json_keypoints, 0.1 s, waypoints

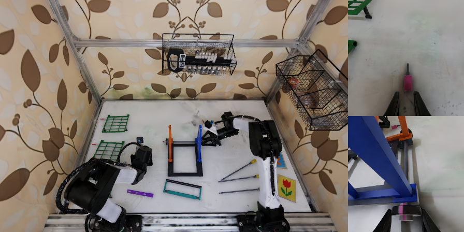R 403 -97 23, -12 87 -48, 96 -1 -26, 38. L 323 232 28, 74 11 -66, 12 -99 -2, 19. Camera -130 63 898, 63 0 -77, 0 -100 0
{"right": {"points": [417.9, -201.6, 80.6, 374.9, -97.0, 31.1, 431.0, -97.4, 15.7]}, "left": {"points": [234.0, 219.0, 107.0, 325.8, 212.3, 27.5, 321.0, 250.9, 28.3]}}

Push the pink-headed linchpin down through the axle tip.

{"right": {"points": [419.0, -200.7, 80.9, 375.8, -96.6, 31.0, 430.1, -96.6, 15.8]}, "left": {"points": [256.2, 221.1, 95.5, 348.6, 212.9, 17.0, 344.1, 251.2, 17.2]}}
